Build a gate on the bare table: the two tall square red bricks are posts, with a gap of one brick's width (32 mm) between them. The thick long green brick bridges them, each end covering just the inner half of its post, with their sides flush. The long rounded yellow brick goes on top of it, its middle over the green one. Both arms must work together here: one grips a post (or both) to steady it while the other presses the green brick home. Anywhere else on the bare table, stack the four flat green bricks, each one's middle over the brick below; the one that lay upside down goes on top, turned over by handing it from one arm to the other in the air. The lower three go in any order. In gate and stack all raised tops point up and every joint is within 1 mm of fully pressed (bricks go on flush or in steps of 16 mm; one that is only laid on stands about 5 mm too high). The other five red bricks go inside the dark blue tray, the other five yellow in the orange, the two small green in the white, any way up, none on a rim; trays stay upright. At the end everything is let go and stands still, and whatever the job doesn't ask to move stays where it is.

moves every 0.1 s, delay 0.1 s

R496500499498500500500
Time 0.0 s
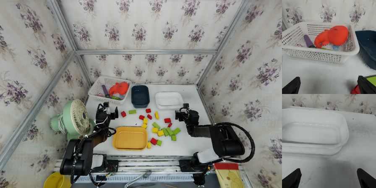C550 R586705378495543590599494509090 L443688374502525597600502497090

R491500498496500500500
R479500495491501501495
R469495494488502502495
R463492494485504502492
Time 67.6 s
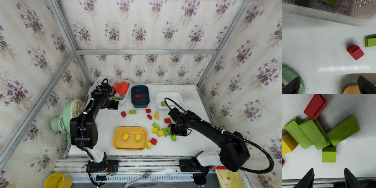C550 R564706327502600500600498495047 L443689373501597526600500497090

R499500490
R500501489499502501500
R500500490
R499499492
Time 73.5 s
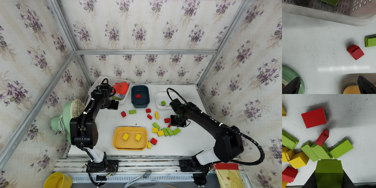C550 R564698343499600507599501489031 L443689373501597526600500497090

R507493545505497497490
R505494539505497498490
R504494541506497498490
R505493543507497498490
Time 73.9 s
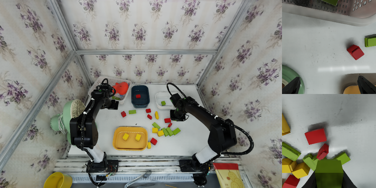C550 R566698355500600508599501489031 L443689373501597526600500497090

R505493550508497498490
R505494541507497498490
R504495541507497498490
R504495543506497498490
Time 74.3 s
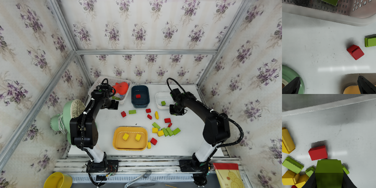C550 R567698367501599512599501490031 L443689373501597526600500497090

R505495551507498498490
R506496542506498498490
R506497540506498498490
R505497541506498498490
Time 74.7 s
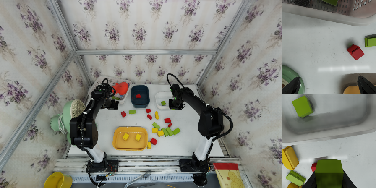C550 R567698379500599516599501490031 L443689373501597526600500497090

R505497549506498498490
R506499539505498497490
R506500534504498497490
R506499529503498497490
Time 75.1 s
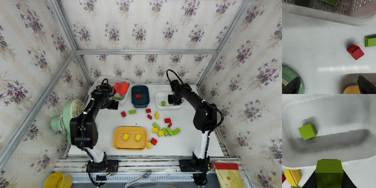C550 R568699392501598520599502490031 L443689373501597526600500497090

R505498530504498498490
R506499526503498497490
R506500520502498497490
R505499518502498497490
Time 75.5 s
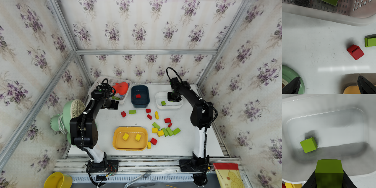C550 R568700400501597523599502490031 L443689373501597526600500497090

R505499512502498498490
R506499510502499498490
R505498510502499498490
R504499513502499498490
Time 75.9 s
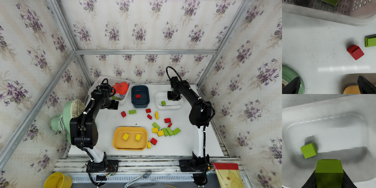C550 R569700403501597524600502490031 L443689373501597526600500497090

R504499514502498498490
R505500513502498497490
R505499509501499497490
R505498507
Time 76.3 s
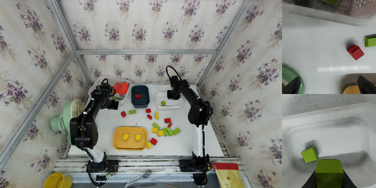C550 R569701406501597524600502491031 L443689373501597526600500497090

R504498505
R504498504
R504498504
R504498504
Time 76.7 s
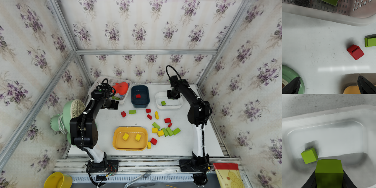C550 R569701406501597524600501491031 L443689373501597526600500497090

R504499504
R503499502
R502500502
hold
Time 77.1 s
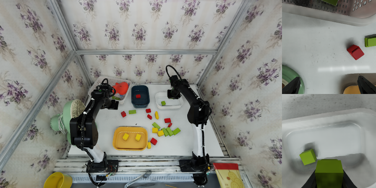C550 R570700407503597525600499491031 L443689373501597526600500497090

hold
hold
hold
R500513500
R500526501
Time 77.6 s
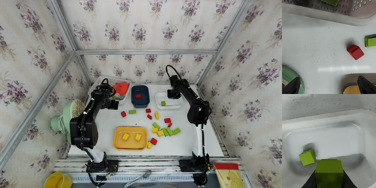C550 R570700407503597525600499491031 L443689373501597526600500497090

R500526500
R499525502
R499521506503500501490
R499524505503500501490
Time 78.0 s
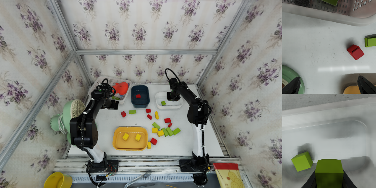C550 R570709407503597524600499491031 L443689373501597526600500497090

R499523503
R499520503
R499513504
R499512503
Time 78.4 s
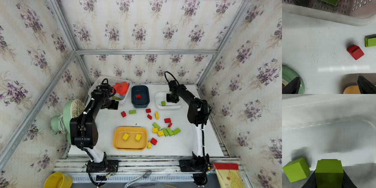C550 R570714407503597525600499491031 L443689373501597526600500497090

R499512501
R500515499
R500516499
R500516499
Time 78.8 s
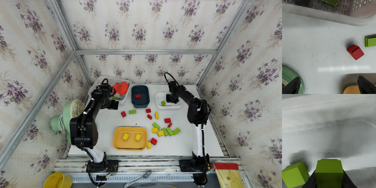C550 R570716408503597526600499491031 L443689373501597526600500497090

R499514499
R499511498
R499508499
R499506498
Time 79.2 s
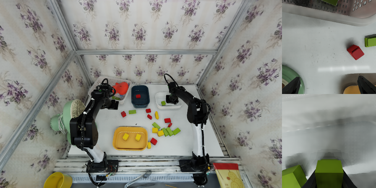C550 R570718408503596526600499491031 L443689373501597526600500497090

R499506498
R500506497
R499506497
R499506497
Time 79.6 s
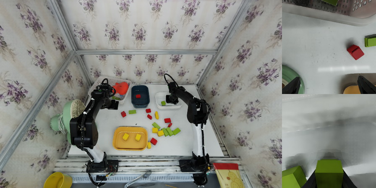C550 R570719408503597526600499491031 L443689373501597526600500497090

R499503499
hold
hold
hold
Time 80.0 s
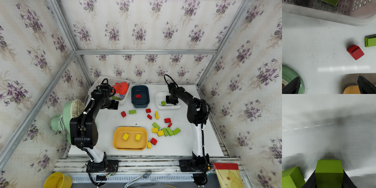C550 R570720407503596526600499491031 L443689373501597526600500497090

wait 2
R499500499500500500514
R499500499500500500513
R500500500500500500511
hold
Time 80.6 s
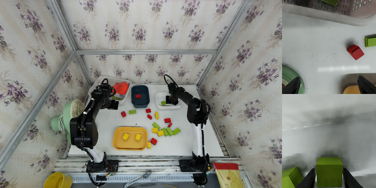C550 R570720407503597526600499491043 L443689373501597526600500497090

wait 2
R500495500
R500491500
R499478499
R499466497500501501500
R497448486500506501500
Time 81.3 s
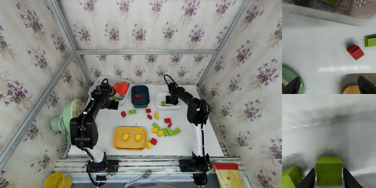C550 R570718407503597524600499491043 L443689373501597526600500497090

R495435475500511501500
R493426458500517501500
R493436468503514501500
R494440461503517500500
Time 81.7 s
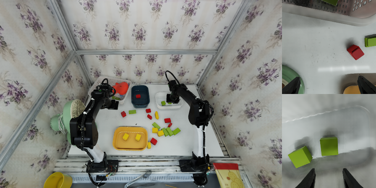C550 R567703399504597524598501482043 L443689373501597526600500497090

R498459456500518499500
R499471449498519498500
R497474449499519499500
R499476462501516499500
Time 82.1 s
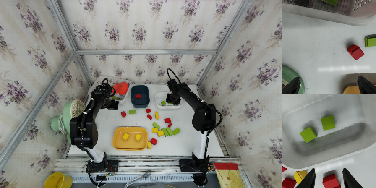C550 R564695386507598520595500468043 L443689373501597526600500497090

R500482464502516499493
R501489462502516498493
R499495454502517498500
R498492465504514499500
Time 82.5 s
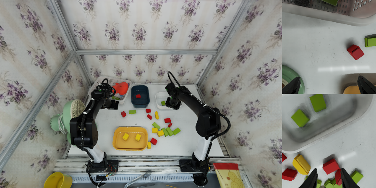C550 R563695373510598516590498456036 L443689373501597526600500497090

R498495470506515499500
R499501472507516499500
R499508467506517499500
R499505474506515499500
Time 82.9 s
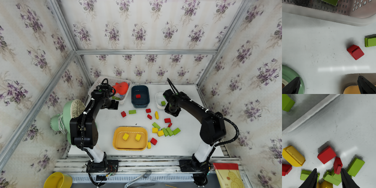C550 R561699361514598515584496446036 L443689373501597526600500497090

R499503482507514499500
R500502487507513499500
R501503486506512499500
R501501488506510499500
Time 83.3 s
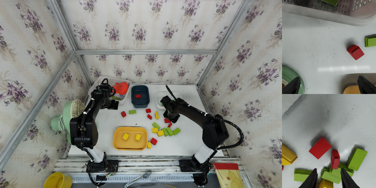C550 R559704354516598514578496438036 L443689373501597526600500497090

R502498491506509499500
R502496494506507499500
R503494497506506499500
R503494497505505499500
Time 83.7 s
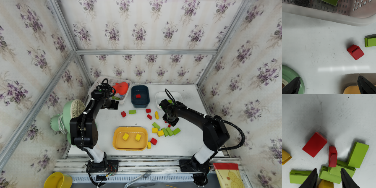C550 R559706351516598514574497433036 L443689373501597526600500497090

R504494496505504498500
R504495494505504498500
R504496493504504498500
R504494496504504498500
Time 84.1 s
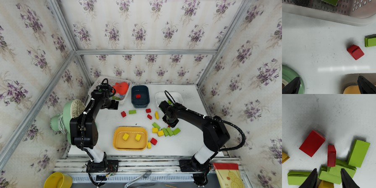C550 R558708349517598514572497431036 L443689373501597526600500497090

R504492499504503498500
R504491500504502498500
R505491500504502498500
R505491500504501498500
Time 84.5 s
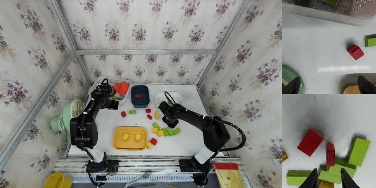C550 R558708349517598514571498430036 L443689373501597526600500497090

R505491500504501498500
R504492500503501498500
R503495500
R503498499
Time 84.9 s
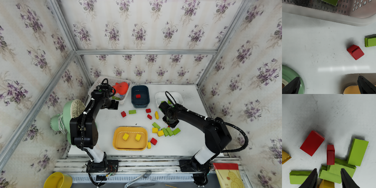C550 R559706349518597518570500429036 L443689373501597526600500497090

R502500499
hold
hold
hold
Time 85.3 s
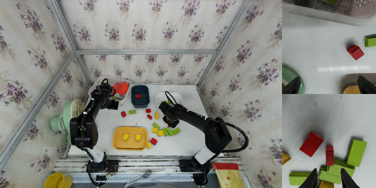C550 R559706349519597518570499429036 L443689373501597526600500497090

R501505500
R502510502
R504517503
R504519506
R502519507
R502517508
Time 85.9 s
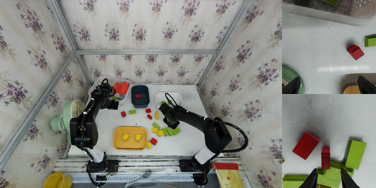C550 R561710348519597517570499428036 L443689373501597526600500497090

R501517508
R501516506
R501516506
R501516505
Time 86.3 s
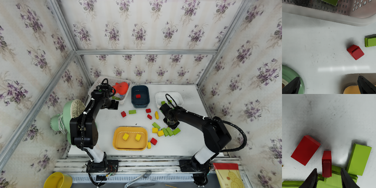C550 R561712350519596518570500428036 L443689373501597526600500497090

R502517505
R502515504
R501512503
R500509503
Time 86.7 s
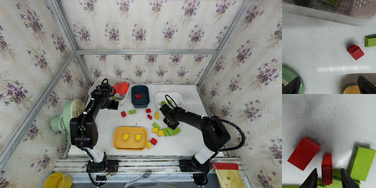C550 R561714350519596519570500428036 L443689373501597526600500497090

R500508502
R501508501
R501509501
R501508501
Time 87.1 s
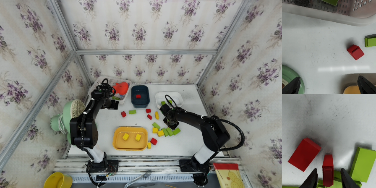C550 R562715351519596518570500429036 L443689373501597526600500497090

R500505501
hold
hold
hold
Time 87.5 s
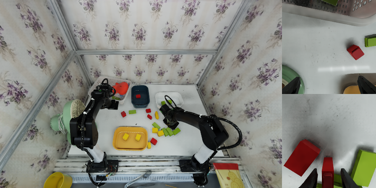C550 R562717351519596518571499429036 L443689373501597526600500497090

hold
R499500499500500500464
R499500499500500500464
R500500499500501500486
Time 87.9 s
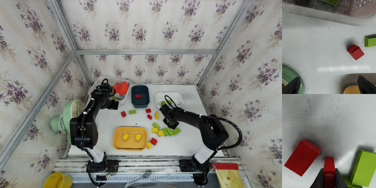C550 R562717351519596518571499429015 L443689373501597526600500497090

R500500499500500500486
R500500499500500500486
R500498500
R501496500
R502489502
R503483504
R503472507
R504464510
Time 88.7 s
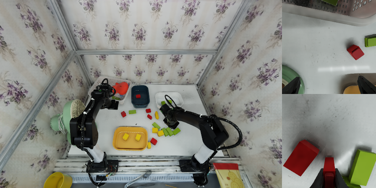C550 R563715351520597517570498429015 L443689373501597526600500497090

R499451515504495503490
R495442518506491505490
R484440524509484506490
R476443529511480507490
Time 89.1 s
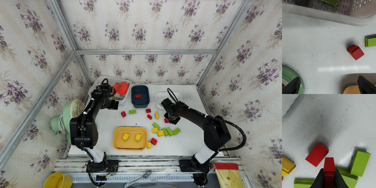C550 R561701358515596523574504433015 L443689373501597526600500497090

R471458530511478506490
R469470532512479505490
R470480530511481504490
R466486534512482504490
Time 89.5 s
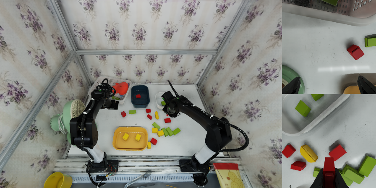C550 R554691366506594534584514448015 L443689373501597526600500497090

R462488538513482505490
R461488541514482505490
R459487543516482505490
R458485545517482505490
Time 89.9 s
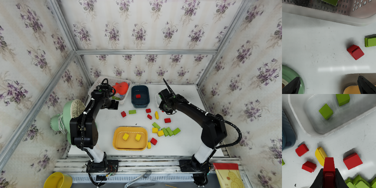C550 R546692376498591542591519463015 L443689373501597526600500497090

R458484544518483506490
R457483545518483506490
R457483545519483505490
R456482546520483505490
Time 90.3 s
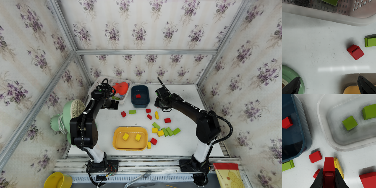C550 R536693387489586551595524480015 L443689373501597526600500497090

R456482546520484504490
R455480546521484504490
R456479545521484504490
R456479544522484504490
